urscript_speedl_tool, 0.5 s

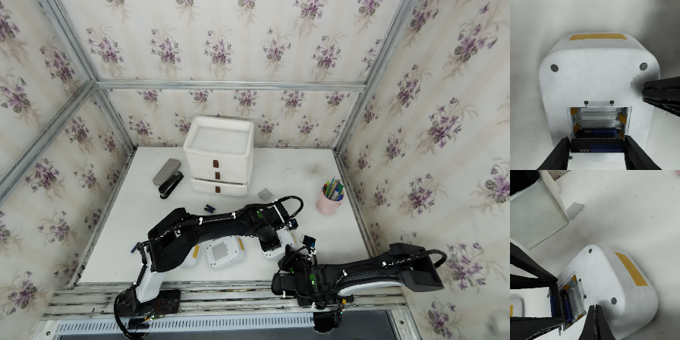R 155 819 304, -14 48 87, 90 43 -8, 0. L 95 825 334, 32 94 10, 27 1 -96, 44. Camera 882, 3 77 64, 100 -3 0

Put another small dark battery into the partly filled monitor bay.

speedl(in_tool([0.000, 0.000, 0.000, 0.00, 0.00, 0.00]), a=5) # right
rq_move(255) # right
speedl(in_tool([-0.004, -0.003, 0.010, 0.00, 0.00, 0.00]), a=5) # left
rq_move(166) # left
